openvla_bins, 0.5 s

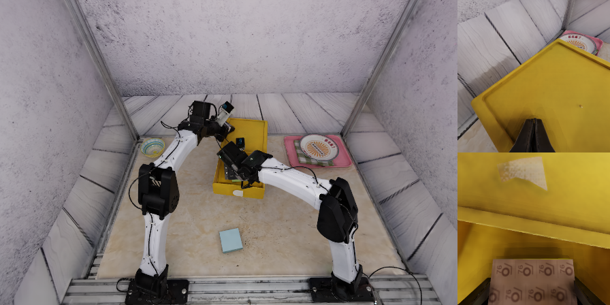R 47 64 875, 0 3 100, 100 -6 0, 74. L 12 -102 941, 71 -8 70, 59 61 -53, 0. Camera 872, -1 -66 -75

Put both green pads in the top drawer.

128 128 128 128 128 128 162 128 128 128 128 128 128 0
